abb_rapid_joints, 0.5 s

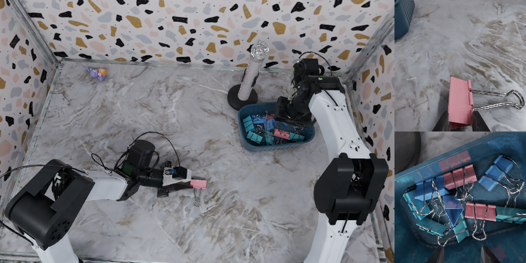R joints 3 127 115 -67 -3 14, 476 -271 108, 20 6 -98, -18 -98 -10, 34. L joints -28 110 40 25 52 43, 274 14 34, 4 -90 -43, -100 -1 -7, 24. Camera 24 -8 873, 46 1 -89, 6 -100 2
T_ROB_R: MoveAbsJ [3.1,126.5,114.6,-66.5,-2.9,13.6], vmax, fine, tool0;
T_ROB_R: g_MoveTo 34.0;
T_ROB_L: MoveAbsJ [-27.6,110.3,40.1,25.0,51.5,42.9], vmax, fine, tool0;
T_ROB_L: g_MoveTo 23.6;

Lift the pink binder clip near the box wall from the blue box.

T_ROB_R: MoveAbsJ [2.6,128.9,112.9,-70.3,0.1,15.3], vmax, fine, tool0;
T_ROB_R: g_MoveTo 35.5;
T_ROB_L: MoveAbsJ [-28.1,111.7,39.1,26.1,51.9,43.3], vmax, fine, tool0;
T_ROB_L: g_MoveTo 38.6;
